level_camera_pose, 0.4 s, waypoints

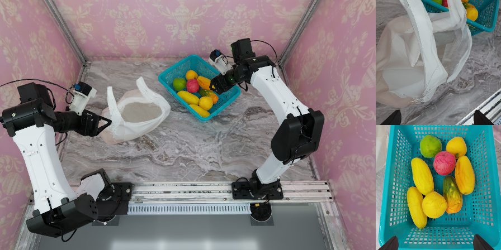R 130 649 555, -39 82 43, 74 0 67, 74. L -285 588 343, 47 73 50, 85 -23 -47, 71. Camera 872, 1 88 48, 100 -1 0
R532662389461582543574500567074 L429647336547573550585477453071

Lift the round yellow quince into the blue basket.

R532662389461582543574500567075 L429647336548573549585477453072
